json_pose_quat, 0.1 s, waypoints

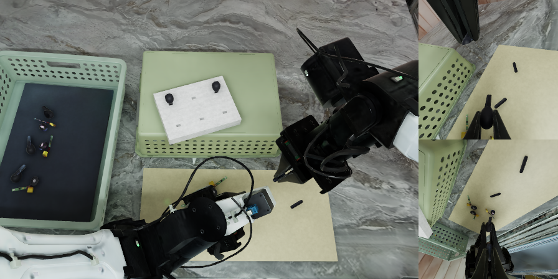R 213 -144 152, -5 37 -93, -84 -52 -17, 5. L 194 -88 81, 54 -69 -49, -84 -44 -31, 14. Camera 4 9 712, 43 -6 -90, -3 -100 6
{"right": {"position": [0.213, -0.144, 0.152], "rotation": [0.153, -0.866, 0.464, 0.108], "gripper": 0.005}, "left": {"position": [0.194, -0.088, 0.081], "rotation": [0.136, 0.694, -0.512, 0.488], "gripper": 0.014}}

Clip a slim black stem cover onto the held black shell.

{"right": {"position": [0.210, -0.129, 0.159], "rotation": [0.175, -0.860, 0.469, 0.101], "gripper": 0.001}, "left": {"position": [0.200, -0.090, 0.102], "rotation": [0.154, 0.706, -0.436, 0.537], "gripper": 0.000}}
